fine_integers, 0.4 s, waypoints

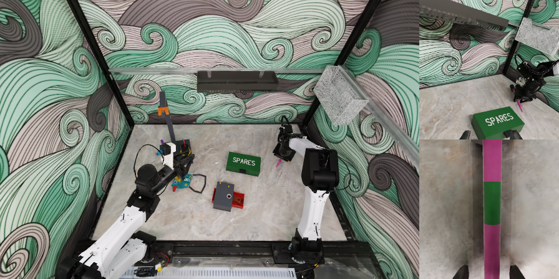R 471 -356 14, 25 -19 -95, -60 -80 0, 35. L 293 135 287, 74 -67 3, -65 -71 27, 33. Camera -123 49 879, 64 1 -77, 0 -100 0
47089,-35589,1417,28534,-9475,4606,3498,29264,13458,28722,17560,-4133,16293,3303

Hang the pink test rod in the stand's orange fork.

46991,-35560,1316,28537,-9473,4645,856,29270,13456,28715,17543,-4154,16300,3396
